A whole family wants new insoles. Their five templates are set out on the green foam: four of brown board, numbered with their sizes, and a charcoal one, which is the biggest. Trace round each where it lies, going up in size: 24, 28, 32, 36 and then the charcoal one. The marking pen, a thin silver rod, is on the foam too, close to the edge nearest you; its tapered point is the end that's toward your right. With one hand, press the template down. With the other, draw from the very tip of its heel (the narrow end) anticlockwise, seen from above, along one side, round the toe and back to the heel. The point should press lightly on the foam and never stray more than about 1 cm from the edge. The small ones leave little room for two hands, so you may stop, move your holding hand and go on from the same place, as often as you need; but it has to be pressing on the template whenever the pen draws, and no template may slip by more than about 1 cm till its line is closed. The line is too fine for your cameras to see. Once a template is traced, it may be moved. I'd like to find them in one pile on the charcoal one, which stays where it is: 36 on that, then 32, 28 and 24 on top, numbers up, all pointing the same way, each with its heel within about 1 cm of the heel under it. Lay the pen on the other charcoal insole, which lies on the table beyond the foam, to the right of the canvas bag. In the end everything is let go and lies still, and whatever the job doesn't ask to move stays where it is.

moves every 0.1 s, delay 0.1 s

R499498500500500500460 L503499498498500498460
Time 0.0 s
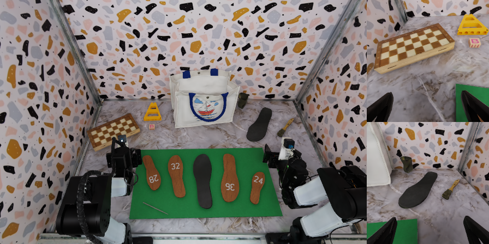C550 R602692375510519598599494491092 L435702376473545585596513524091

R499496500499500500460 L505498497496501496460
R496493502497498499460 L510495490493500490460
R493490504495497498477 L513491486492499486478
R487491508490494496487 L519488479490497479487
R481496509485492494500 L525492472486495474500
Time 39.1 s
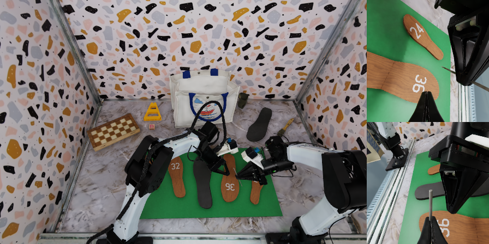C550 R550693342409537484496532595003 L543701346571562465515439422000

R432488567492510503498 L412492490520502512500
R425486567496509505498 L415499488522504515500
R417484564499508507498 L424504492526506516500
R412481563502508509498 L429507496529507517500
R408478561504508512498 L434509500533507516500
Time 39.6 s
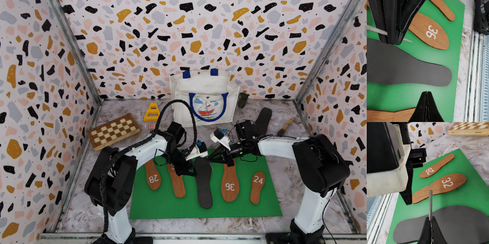C550 R518693363407534484500544590002 L508699343560578484524464410000

R408477558506507514498 L437509503535506515500
R408477555507507516498 L442508507538505514500
R409477553507507517498 L447506512541504512500
R414479549507508516498 L452504514541502511500
R419481545506508515498 L454503515540500510500
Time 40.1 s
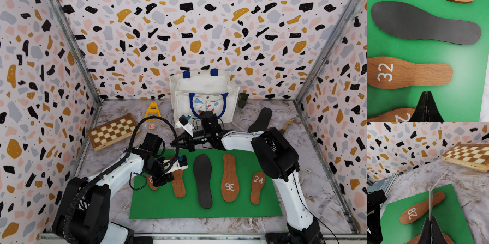C550 R484691379403522487497541591002 L488703342549586512523500403000

R432486538504508512498 L460500516537498509500
R442492533502509510498 L465499515534497508500
R458498524501508507498 L473501514529496506500
R467502519500507506498 L477504512524496505500
R478514509498506502498 L484511508516496505500
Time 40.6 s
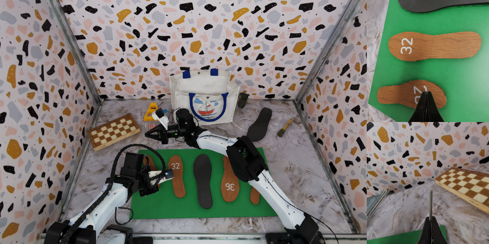C550 R458690390401511492497537593002 L475707342542580543526536410000

R485523503496505500498 L488517504510497504500
R492526500496504498498 L493511503508499503500
R495523500497503499498 L495505504507499502500
R497514502 L496498506507499502500
R499506504501503501498 L496497506506499502500
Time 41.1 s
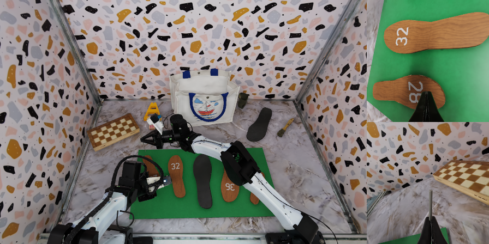C550 R453698388401513493499543590002 L472712342540578549526542413000

R499503505502503501498 L496498504505499502500
R499503505502502502498 L495499503504499502500
R499501505502502502498 L495499502504499502500
R499501505502502502498 L496499502503499502500
R499499505503502502498 L497499502503499501500
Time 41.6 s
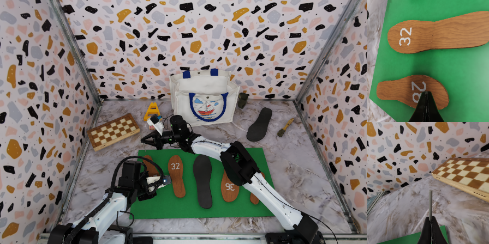C550 R453700388401514494501544590002 L472712343538577551526544414000

R499497504503501503498 L498498502
R499494503503501503498
R499492502502501502498
R499492502
R499494501
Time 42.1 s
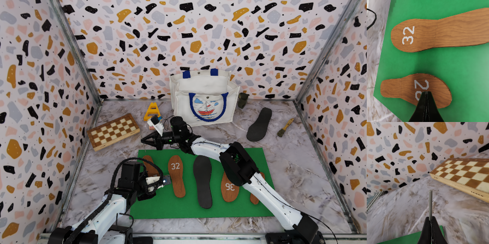C550 R453701389401513496502542591002 L471712343538576553526547415000

R500495500
R500497500
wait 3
R500500499 L500506498498500501500
R500502498499499499498 L500511496497500501500
R500504497 L499515494496500501500
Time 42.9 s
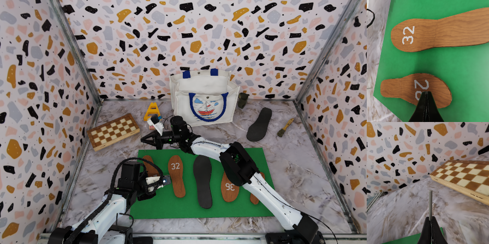C550 R453700389401512496502541591003 L471712343538576553526546415000

R500505497498499499498 L499516494496500502500
R500507497 L499513494496500502500
R499509496497500498498 L499511494496500502500
R499511496497500498498 L497514489494499502500
R499512495497500497498 L496519483491499503500
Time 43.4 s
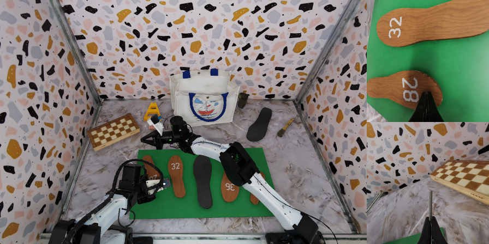C550 R453700389401512496502542591003 L470717340536579549526542413000

R500514495497500497498 L494522477488499504500
R500516495497500497498 L492527470485499505500
R502531493494500493498 L491530467483498506500
R503544492492500490498 L490532463481499506500
R498540489492499491498 L491530464482499506500
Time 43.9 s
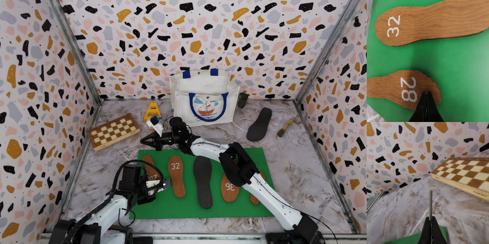C550 R452702388401514496502544590003 L470717340536579550526543413000

R492533487493498493498 L491529465482499505500
R488526486495497495498 L491530465482499505500
R487522484496496496498 L491529465482499505500
R489517482497496497498 L491529465482499505500
R493511482498496498498 L491529465482499505500
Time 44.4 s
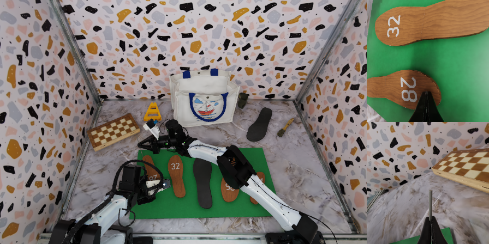C550 R448705384402516493501546589003 L470717340536579550526543413000

R497511481498496498498 L491529465482499506500
R501510480499496498498 L491529465482499506500
R505510477498495498498 L491529465482499505500
R507510472498494497498 L491529465482499505500
R509510469498494497498 L492529465482499505500
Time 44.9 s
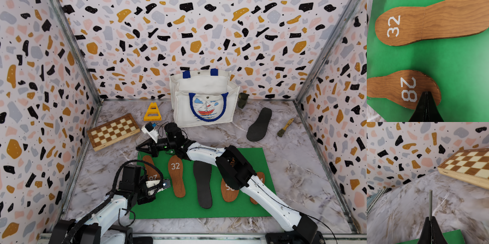C550 R448705381401515492499545590003 L470717340536579550526543413000

R511510467498494497498 L492529465482499505500
R512510465498493497498 L491529465482499505500
R513510464498493496498 L491529465482499505500
R511510465498493496498 L492529465482499505500
R510510466498493496498 L492529465482499505500
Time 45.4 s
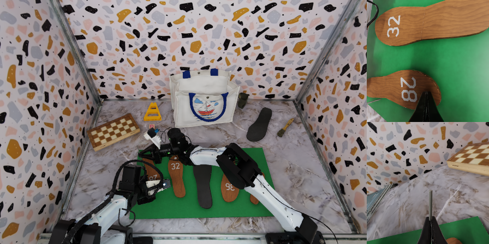C550 R453705371402515488496545589003 L470717340536579550526543413000

R507510465498492497498 L491529465482499505500
R506510463498492497498 L491529465482499505500
R505510463498492497498 L492529465482499505500
R506511463498492496498 L492529465482499505500
R506511467498492496498 L491529465482499505500
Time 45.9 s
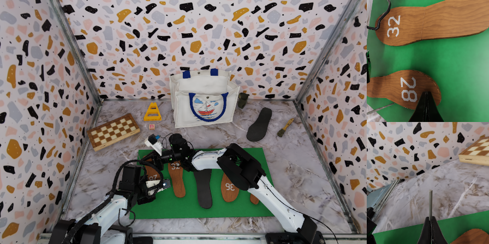C550 R454705361402515484492545589003 L470717340536579550526543413000

R506511471497493495498 L492529465482499505500
R506513478497494495498 L492529465482499505500
R506514482497495494498 L491529465482499505500
R503497489500496499498 L491529465482499505500
R501479494503497503498 L492529465482499505500
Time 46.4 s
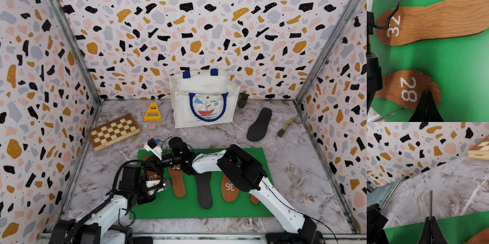C550 R454705358403515482490545589003 L470717340536579550526543413000

R502475494502497502498 L499506490495500501500
R502470493502497501498 L507482515508502497500
R503464496502498502498 L508476517509502497500
R504462499503498504498 L508470519510502497500
R509464500505499508498 L504464517509503497500
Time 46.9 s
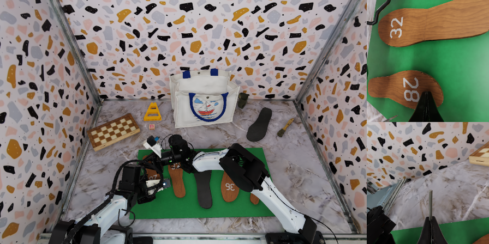C550 R454699358403514481489544589003 L470715342536578552526545415000

R514467501506501510498 L499464511505503497500
R521466504510504513498 L492467503495501493500
R525461509513507515498 L488470497486498490500
R527462513515514514498 L486475495472489482500
R526466514516519513498 L487481492461482475500
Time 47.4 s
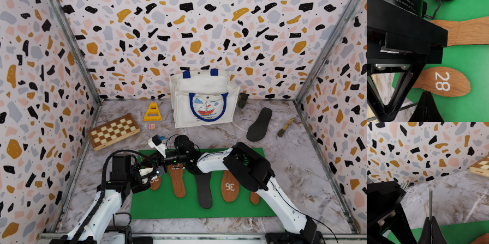C550 R460693357401506486489536593003 L464699349538574556535544418000

R522473509516521510498 L490490494452473471500
R519478506516521508498 L493494495447467469500
R512482501519517506498 L499497500445463470500
R506484494521514505498 L500499505444460472500
R497482491524509506498 L504503512446459475500
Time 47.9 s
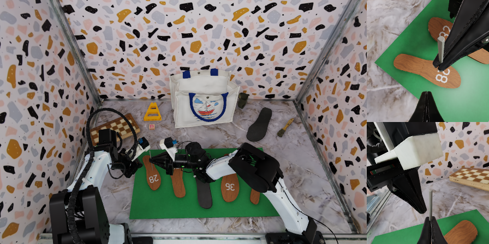C550 R467691358400502507507523597003 L458697355545584530569488429000

R492480490526505506498 L506505518449458477500
R490481490524501506498 L509507521456461479500
R489487489522498504498 L510507522462463481500
R487495496516500502498 L511508521471470483500
R487506502511502499498 L511510522478475486500
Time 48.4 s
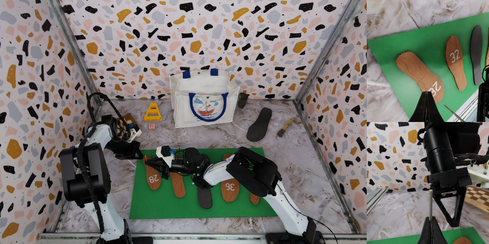C550 R463685353401494508509497600003 L458701368556582511583445488000

R485515512503507497498 L512515517486483488500
R484521521496512496498 L512519513493488491500
R487530514493511493498 L512522506495492493500
R491539504492507490498 L511526499495494494500
R496541496493503490498 L509521497494496494500
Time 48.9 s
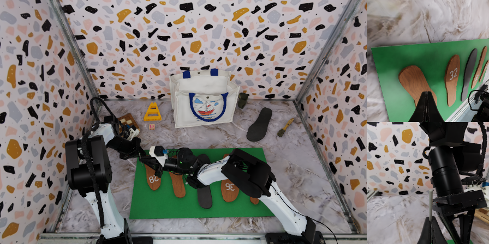C550 R457687357401494516516495599003 L459707373560579514579439505000

R499538493494501491498 L507513498495498495500
R501529496496500493498 L507506499496499496500
R502522498497500495498 L507503498496500496500
R503519499497501496498 L507503496496500496500
R503519499497501496498 L507503496496500496500
